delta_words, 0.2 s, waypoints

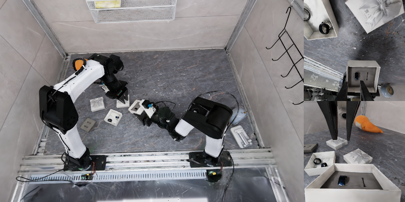R -79 750 367, -81 22 55, 56 0 83, 69. L -152 695 393, 33 91 -24, 53 3 85, 20. Camera 829, -2 87 49, 100 2 0

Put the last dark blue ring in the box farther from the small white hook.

R right 0 tipaway 0 close 4 L right 34 up 12 tipnear 4 cw 3 tipright 7 open 1
